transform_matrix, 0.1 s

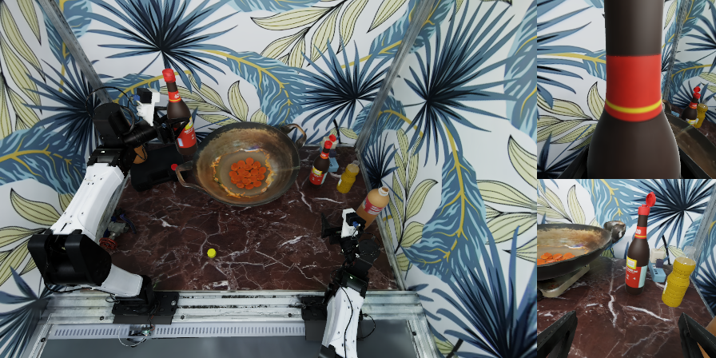R 262 -318 182, 98 20 -6, 20 -98 5, 92. L 450 201 423, 73 -68 -5, -68 -74 3, 67. Camera -128 -67 902, 59 -2 -81, 2 -100 4
right matrix: 0.050 0.202 0.978 0.262 0.064 -0.978 0.198 -0.318 0.997 0.053 -0.061 0.182; gripper: 0.092
left matrix: 0.059 -0.677 0.733 0.450 -0.009 -0.735 -0.678 0.201 0.998 0.034 -0.049 0.423; gripper: 0.067

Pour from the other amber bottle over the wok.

right matrix: 0.081 0.076 0.994 0.262 0.020 -0.997 0.075 -0.345 0.997 0.013 -0.082 0.177
left matrix: 0.031 -0.581 0.813 0.486 0.003 -0.814 -0.581 0.230 1.000 0.021 -0.023 0.424; gripper: 0.026
